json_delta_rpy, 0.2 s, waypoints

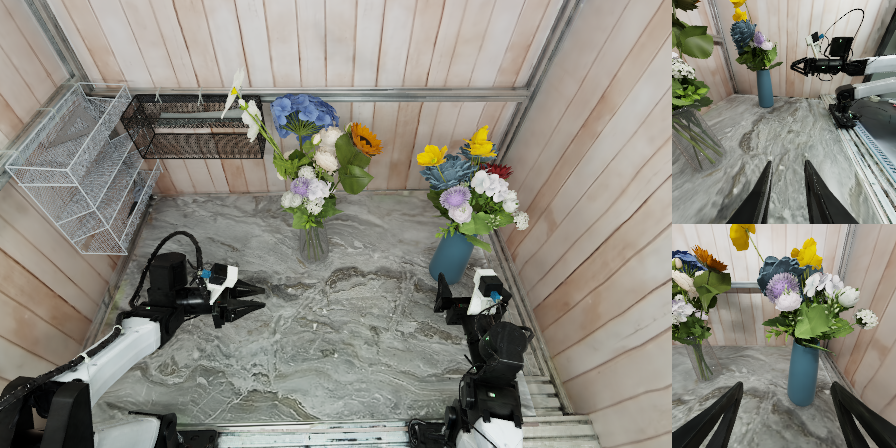R 263 -324 245, 100 0 0, 0 -100 0, 93. L 249 110 208, 10 -98 -14, -99 -11 1, 30. Camera -117 -42 901, 63 -2 -77, -3 -100 0

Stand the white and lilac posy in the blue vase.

{"done": true}
